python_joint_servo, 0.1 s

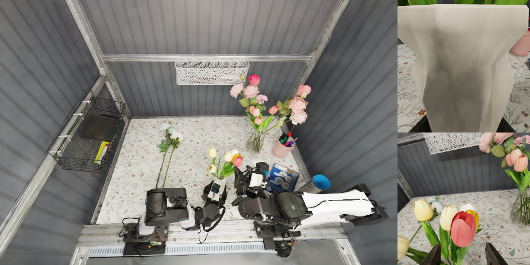R joints 90 55 55 -46 76 57, 159 -110 317, 97 18 -18, 14 -97 -20, 47. L joints -83 112 28 70 -57 -12, 184 -42 94, 90 -42 -13, -42 -91 2, 61. Camera -122 65 891, 63 -2 -78, -3 -100 0
right.servo_j([1.573, 0.957, 0.958, -0.796, 1.335, 0.995])
right.gripper.move(0.047)
left.servo_j([-1.450, 1.947, 0.495, 1.226, -1.002, -0.205])
left.gripper.move(0.061)

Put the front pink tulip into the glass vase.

right.servo_j([1.420, 0.905, 0.865, -0.365, 1.154, 0.642])
right.gripper.move(0.048)
left.gripper.move(0.044)
